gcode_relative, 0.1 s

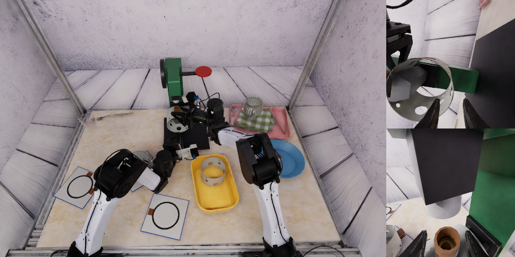R 544 19 212, 43 90 -3, 90 -43 -1, 47. L 488 20 94, 96 -28 2, -4 -18 -98, 28. Camera -133 -49 875, 65 0 -76, -2 -100 -2

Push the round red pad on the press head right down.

T1 G91 G1 X-5.7 Y-8.7 Z12.6 A0.5 B-1.1 C0.3 S47.9
T2 G91 G1 X-3.3 Y6.6 Z9.6 A-5.9 B0.1 C1.6 S27.8
